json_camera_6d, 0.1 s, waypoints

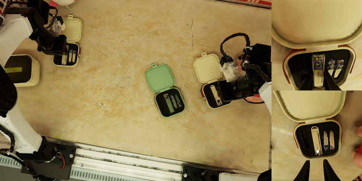R 325 11 679, 0 20 98, 99 -17 4, 23. L -300 -157 764, 14 21 97, 99 5 -15, 17. Camera 750, 0 -18 -98
{"right": {"position": [0.325, 0.011, 0.679], "rotation": [-0.172, -0.966, 0.195, 0.985, -0.168, 0.036], "gripper": 0.023}, "left": {"position": [-0.300, -0.157, 0.764], "rotation": [0.081, -0.976, 0.204, 0.987, 0.050, -0.152], "gripper": 0.017}}

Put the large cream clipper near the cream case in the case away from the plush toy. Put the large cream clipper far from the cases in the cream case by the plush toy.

{"right": {"position": [0.323, 0.011, 0.678], "rotation": [-0.196, -0.963, 0.186, 0.981, -0.192, 0.037], "gripper": 0.022}, "left": {"position": [-0.300, -0.157, 0.764], "rotation": [0.081, -0.976, 0.204, 0.987, 0.050, -0.152], "gripper": 0.029}}
